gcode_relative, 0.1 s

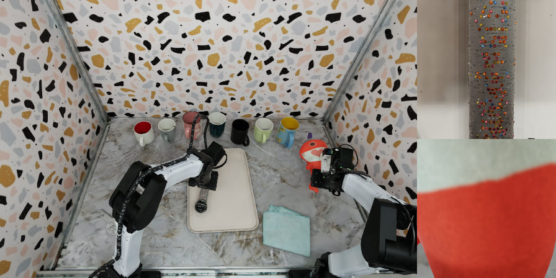R 339 -382 79, 49 -10 -87, -19 -98 0, 42. L 340 68 49, 23 -3 -97, -20 -98 -2, 59. Camera -120 64 882, 64 -2 -77, -1 -100 1

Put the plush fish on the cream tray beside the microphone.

T1 G91 G1 X-5.5 Y9.6 Z7.4 A0.2 B0.1 C0.0 S0.0
T2 G91 G1 X-1.3 Y3.4 Z5.5 A0.0 B0.0 C0.0 S59.2
